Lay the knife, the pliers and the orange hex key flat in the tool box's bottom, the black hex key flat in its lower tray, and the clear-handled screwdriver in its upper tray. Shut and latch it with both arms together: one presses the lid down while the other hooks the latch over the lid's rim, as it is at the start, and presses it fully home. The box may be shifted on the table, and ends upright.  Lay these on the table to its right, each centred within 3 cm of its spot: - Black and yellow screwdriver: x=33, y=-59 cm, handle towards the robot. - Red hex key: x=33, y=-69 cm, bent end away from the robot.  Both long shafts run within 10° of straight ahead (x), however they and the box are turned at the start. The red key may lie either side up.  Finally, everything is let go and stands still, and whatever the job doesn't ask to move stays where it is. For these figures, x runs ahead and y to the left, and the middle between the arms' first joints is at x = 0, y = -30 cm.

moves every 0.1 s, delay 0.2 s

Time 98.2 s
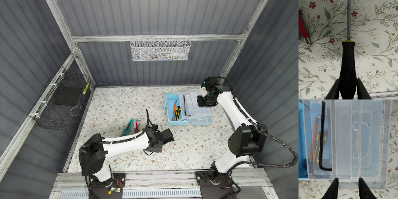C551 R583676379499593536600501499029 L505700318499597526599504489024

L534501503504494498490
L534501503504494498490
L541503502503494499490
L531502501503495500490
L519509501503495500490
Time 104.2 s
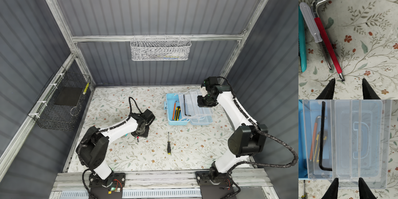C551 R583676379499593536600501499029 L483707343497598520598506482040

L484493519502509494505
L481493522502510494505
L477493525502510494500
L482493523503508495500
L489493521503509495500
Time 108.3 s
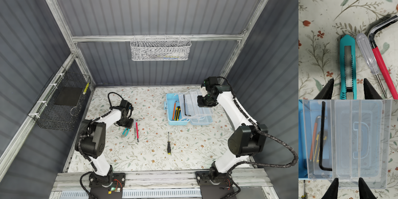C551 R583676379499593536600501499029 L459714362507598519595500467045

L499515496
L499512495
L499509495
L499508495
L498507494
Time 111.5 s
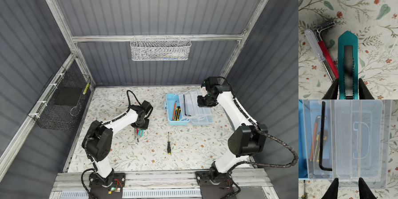C551 R583676379499593536600501499029 L486704353503598517598500482029

L531497494501491501490
L528499493501490501490
L529501494501489501490
L534503494501489501490
L528502494501491501490
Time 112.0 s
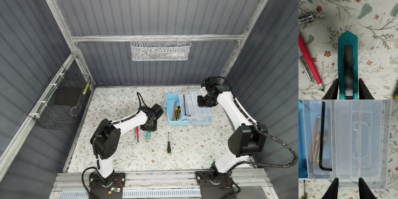C551 R583676379499593536600501499029 L498706350501598518600501492029

L515509496501493501490
L505513500501494501490
L504516502501496501490
L504519501501497501490
L503518499
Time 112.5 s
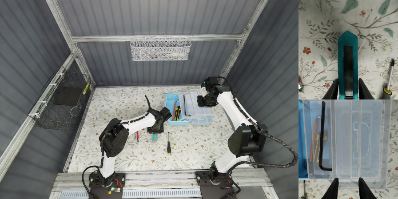C551 R583676379499593536600501499029 L508710348499598518600501500029

L503511499
L502508500
L501508501
L500510500
L499512499
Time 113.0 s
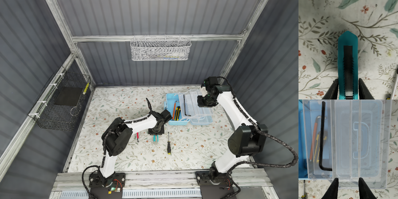C551 R583676379499593536600501499029 L509715348499598518600500502029

L499511500
L499509500
L500506500
L500504500
L499503499
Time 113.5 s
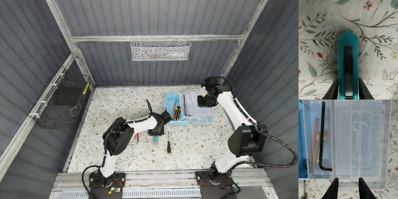C551 R583676379499593536600501499029 L509718348499598518600500502029

L499502499
L498502499
L498502499
L499501499
L499501499
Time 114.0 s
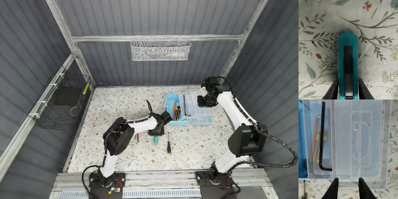C551 R583676379499593536600501499029 L509719348499598519600501502029

hold
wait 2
L499500499499500501514
L499500499499500501511
L499500499500500501510
hold
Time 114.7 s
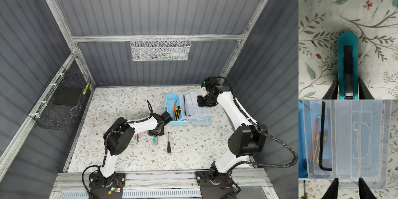C551 R583676379499593536600501499029 L509719348498598519600502502034

hold
hold
R486500493500500500506
R473500486500500500506
R463500479
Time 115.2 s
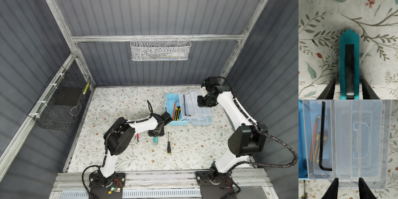C551 R583676379499593536600501499031 L508719348497598519600503502039

R471499480
R475496479502502499507 L501488501
R476497478502504499507 L501477501
R471498475502504498500 L502466501
R476498481502503499500 L502469502
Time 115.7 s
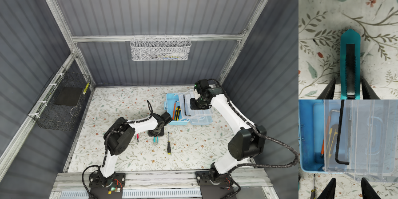C551 R570676373497594535600502502039 L508719348496598518600503502039

R477500481501504498505 L494467502502500498500
R477503480501504498505 L486464503504500498500
R472505476501504498500 L482459507505501497500
R478504479501503498500 L485465507505501497500
R480504481502505498500 L473476510507502498500
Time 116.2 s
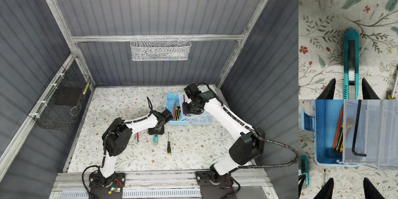C551 R554677365497594535600502504044 L507709348497598519600503502039

R480506481503505498500 L463485511508502499500
R473510478503504498500 L454488513510503499500
R480508483503504499500 L468486516510503498500
R480509487504505499505 L472484519512504497506
R479514488504505499505 L472485520513505496506
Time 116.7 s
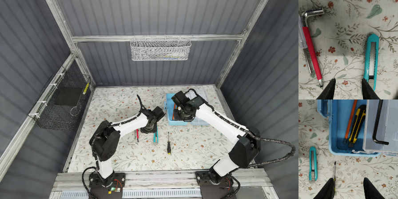C551 R542681356497594534600501505044 L493705349496597524600504502039

R473520484503504498500 L463487518514505497500
R479518488502503498500 L471486518513504497500
R481522490502504498500 L473484520514505497500
R481525490503505498500 L472485522514506497500
R475529486503504498500 L463486521515505497500
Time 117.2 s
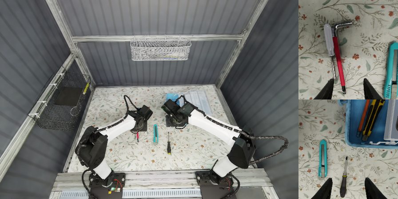C551 R533684350496593536600502505049 L481703352497595532600503501045

R480524489502503498500 L473485519513505497500
R481524491503504498500 L476484519514506496507
R480524491504504498500 L475484521514507496507
R474529487504503498500 L466486520515507496500
R481525489503502497500 L476485519513506496500
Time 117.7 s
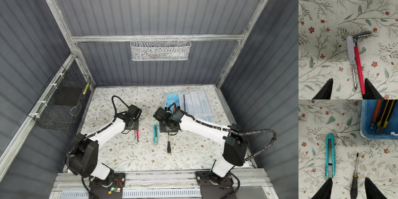C551 R522693345497593536600502503049 L465702357498590543600503499051

R482525490503503498500 L478484519514508496500
R481524490504504498500 L476483521515508496500
R476528487504503498500 L468483521517508496500
R482523489503503498500 L477482520515507496500
R491512497504503499500 L479481521516509497506
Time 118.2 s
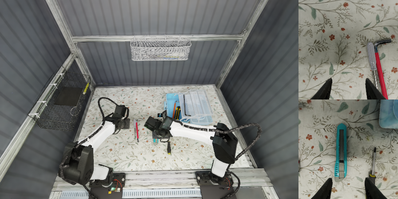C551 R512702339497593536600502504049 L452701360499587549600502498051

R498501505505504500500 L476480523517510497506
R500498506505503499500 L470480522518509497500
R502498505504502498500 L476479521517508498500
R502499504504501498500 L484478520517509499500
R502499504503501498500 L487478520517509499500
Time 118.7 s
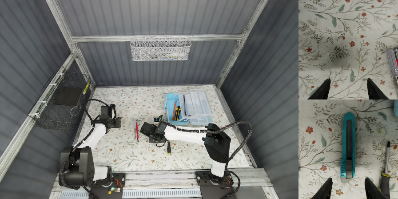C551 R508707336497593536600502503049 L437700363502583556600499498056

R502500503503501498500 L485480518516508499500
L486481517515507500500
L490482516514507500500
L493484515513507500500
L493485514511506500500
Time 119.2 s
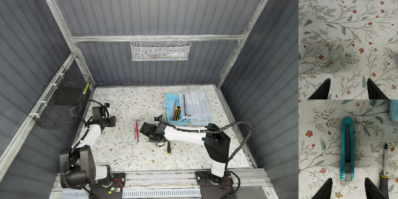C551 R509707337499592539600500502049 L430698367505577564600499494056

L493487513511506500500
L493487513510505500500
L493486513511505500500
L496487513510505500500
L498487512510505500500
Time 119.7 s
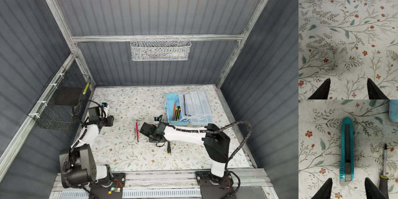C551 R509707338500592539600500502049 L427697368506575566600498492056

L500487511509504500500
L500487511509504501500
L499487511509503501500
L499487511509503501500
L499489509508503501500
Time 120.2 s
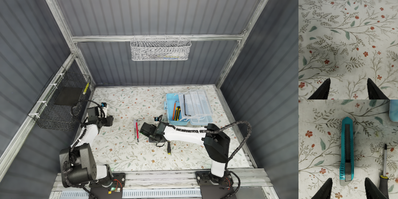C551 R509707337500592539600500502049 L426697368508574567600498491056

L500491506506502500500
L500494504504502500500
L500496502
L500497501
hold
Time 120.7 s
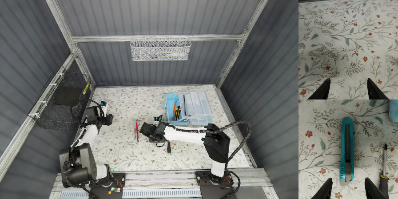C551 R509707337500592539600500502049 L426694371510569572599499488056

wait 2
R499510500
R497518501
R496523501
R497521500
R500519499
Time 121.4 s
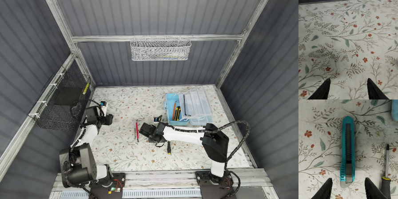C551 R508709338500592539600499502049 L426694371510568572599499488056

R500516500
R501515500
R502516499
R503516499
R503515499
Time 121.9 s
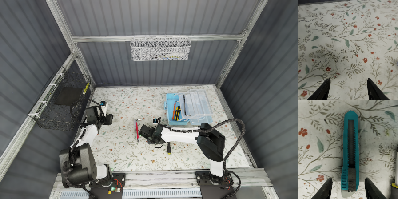C551 R507714338500592539600500502049 L426694371510568572599499488056

R502514499
R502511499
R503508499
R503507499
R504506498
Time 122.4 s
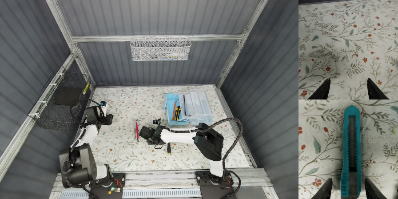C551 R507717338499592539600500502049 L426694371510568572599499488056

R504506498
R505506498
R504505498
R501503499
R500501500
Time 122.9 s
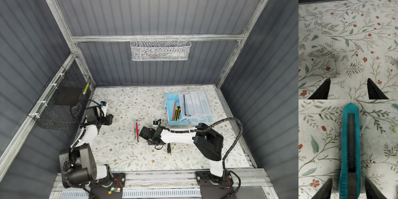C551 R508718338500592539600500502049 L426694371510569572599499488056

hold
hold
hold
hold
R500500500499501500460
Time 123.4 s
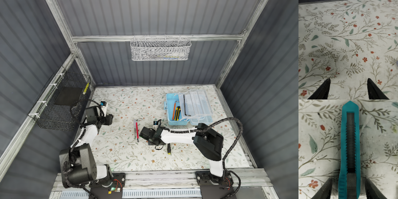C551 R508719338499592539600500502049 L426694371510569572599499488056

R500500500499501500460
R500500500499500500468
R500499500500500500468
R500500500500501500468
R500484500
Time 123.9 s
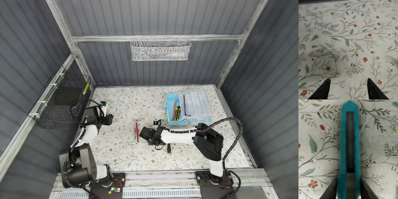C551 R508719338500592539600500502033 L426694371510569572599499488056

R500469500
R502452505499500501490
R503437511
R510427520499501504490
R517424528499501503490
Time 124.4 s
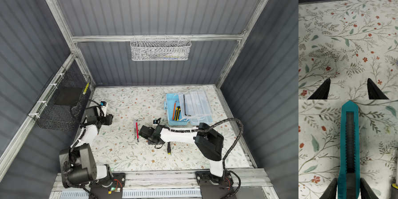C551 R508714338502593537600498501033 L426694371510569572599499488056

R524427532497500502490
R527431531496499501490
R530438533495498501490
R532443536494497501490
R531462535493497500490
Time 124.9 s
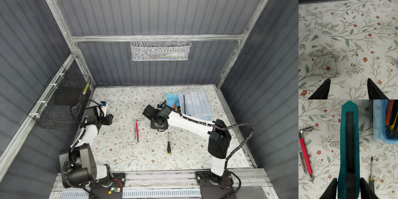C551 R512688352498593536600504495033 L426694371510569572599499488056

R528481533492496499490
R525497528491496498490
R515500516493495499490
R513500519495495501490
R514501524496496502490
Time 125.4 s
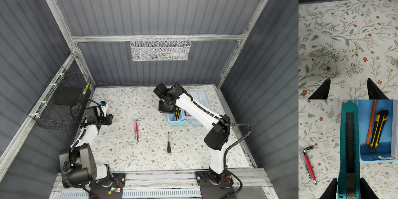C551 R524676369498596529599505491033 L426694371510569572599499488056

R515503533497497503490
R513504526498497503490
R513507525498497503490
R512509526498497503490
R511511531498497504490
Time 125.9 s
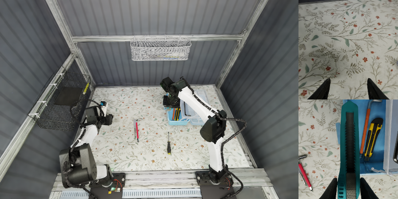C551 R533680380497597522599506489033 L426694371510569572599499488056

R508510525498497503490
R510508521499498503490
R506505516500497503490
R505503516500497503490
R502503516501497503490
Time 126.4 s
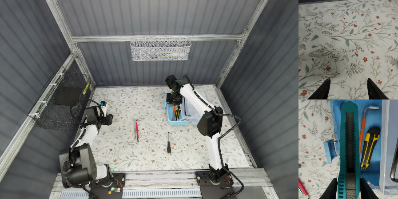C551 R537686388495598518599507488033 L426694371510569572599499488056

R502503514501497502490
R504501511501498502490
R502499511501498502490
R502498511501498502490
R502499510501497502490
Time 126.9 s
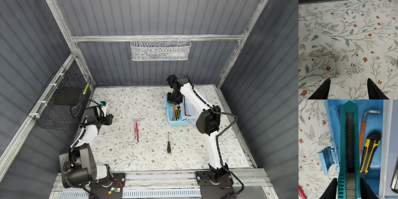C551 R538690392494598517599508488033 L426694371510569572599499488056

R503501508501498502490
R503499506
R501497505
R499497504501497501490
R499497504501497501490
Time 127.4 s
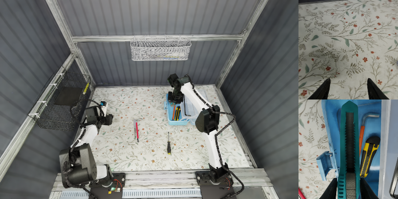C551 R540691395493598516599509488033 L426694371510569572599499488056

R499497504501498501490
R499496503501498502490
R499496503
R500497502
R500497502
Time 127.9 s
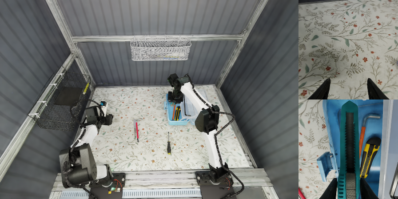C551 R540691395492598516599510489033 L426694371510569572599499488056

R499498501
R499498501
hold
hold
R499512503498500500490
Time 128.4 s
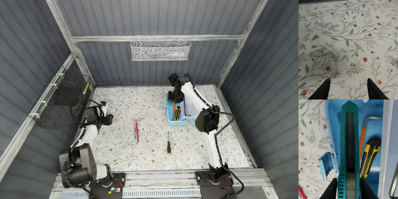C551 R539691396491598517599511490033 L426694371510569572599499488056

R499523504496501500490
R499525505495501500490
R500528504494501500490
R500525503495501500490
R501521501495501500490
R500515500497500501490
R500514500497500500490
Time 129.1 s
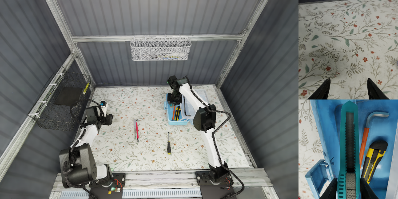C551 R539699397492599511599509489033 L426694371510569572599499488056

R501514499
R501516498496500499490
R502518498496500499490
R502519497495501499490
R502517497496501499490
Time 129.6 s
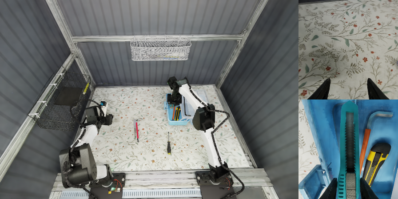C551 R539703398491599509599510488033 L426694371510569572599499488056

R502514497496500499490
R502511497497500500490
R502510497497500499490
R502508497
R501508496
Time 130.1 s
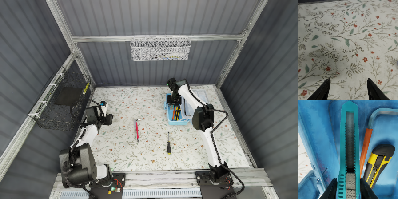C551 R540706398491599507599509488033 L426694371510569572599499488056

R501508496
R501508496
R501507496
R501505497
R500503499
hold
